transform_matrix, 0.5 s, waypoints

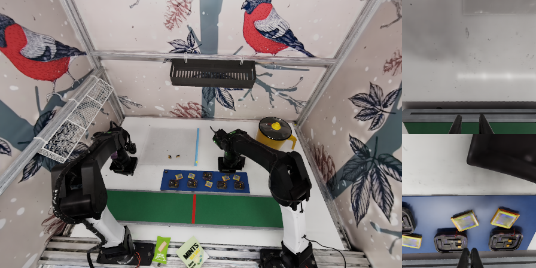R 326 -93 60, -6 -4 -100, 1 -100 4, 2. L 297 364 78, -1 0 -100, 0 -100 0, 19. Camera -82 29 809, 66 2 -75, 4 -100 1
right matrix: 0.998 0.008 -0.058 0.326 0.006 -0.999 -0.036 -0.093 -0.058 0.035 -0.998 0.060; gripper: 0.002
left matrix: 1.000 0.001 -0.012 0.297 0.001 -1.000 -0.002 0.364 -0.012 0.002 -1.000 0.078; gripper: 0.019

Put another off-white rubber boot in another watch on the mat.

right matrix: 1.000 -0.009 -0.008 0.293 -0.010 -1.000 -0.007 -0.061 -0.008 0.007 -1.000 0.056; gripper: 0.000
left matrix: 1.000 0.002 -0.012 0.297 0.002 -1.000 -0.003 0.364 -0.012 0.003 -1.000 0.078; gripper: 0.020
